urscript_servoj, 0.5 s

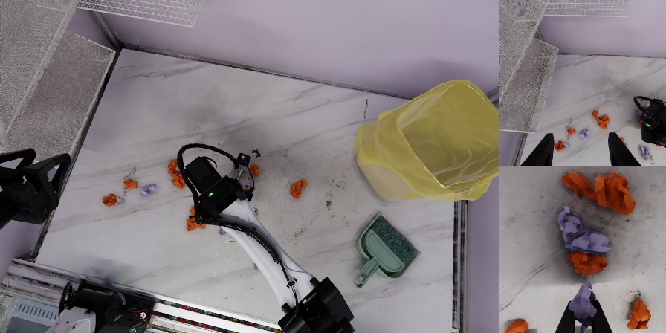R joints 51 140 122 -67 9 58, 329 69 37, 19 -4 -98, -13 -99 1, 14. L joints 2 63 93 -67 -2 0, 279 321 389, 80 5 -59, 6 -100 -1, 46. Camera 234 1 770, 25 6 -97, 22 -98 0
servoj([0.8961, 2.4412, 2.1355, -1.1736, 0.1588, 1.0086]) # right
rq_move(217) # right
servoj([0.0435, 1.0910, 1.6181, -1.1655, -0.0277, -0.0084]) # left
rq_move(128) # left

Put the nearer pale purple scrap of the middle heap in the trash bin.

servoj([0.9012, 2.4110, 2.2603, -1.3216, 0.1574, 1.0114]) # right
rq_move(229) # right
rq_move(127) # left
